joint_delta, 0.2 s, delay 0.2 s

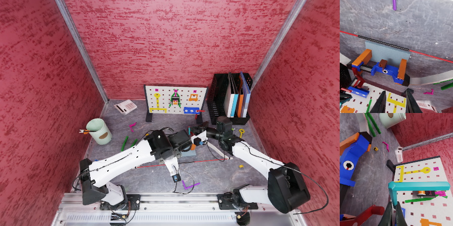R joints 20 78 44 10 -40 -86, 328 -72 204, 44 84 -32, 43 12 90, 5. L joints -63 86 90 -79 -11 100, 164 47 223, 29 -13 -95, -27 94 -21, 30. Camera -111 64 879, 63 -2 -77, -1 -100 2

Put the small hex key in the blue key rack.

R554536472629494422495 L500500500500500500499
